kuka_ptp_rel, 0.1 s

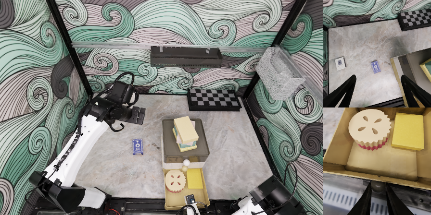R joints 119 94 47 -55 37 110, -15 -73 37, 60 15 -78, 24 -97 -1, 28. L joints -25 80 95 -70 -6 -12, 311 181 305, 58 -16 -80, -20 -98 4, 91. Camera -144 60 877, 66 -1 -75, 2 -100 2

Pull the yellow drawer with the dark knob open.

R: PTP_REL {A1 0.10, A2 -0.04, A3 -0.08, A4 0.06, A5 0.08, A6 -0.07}
R: GRIP(22.5)
L: GRIP(92.4)
